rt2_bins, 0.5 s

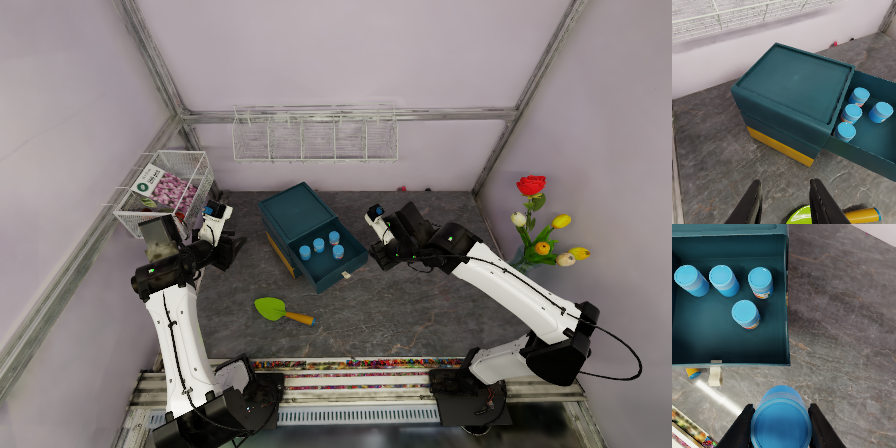R 274 -54 279, 50 35 -79, 55 -83 -2, 32. L 281 306 331, 75 -42 -51, -48 -88 1, 34. Camera -126 70 891, 62 -2 -78, -2 -100 1

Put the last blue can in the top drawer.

0 157 231 112 130 128 140 180 128 128 128 128 128 128 158
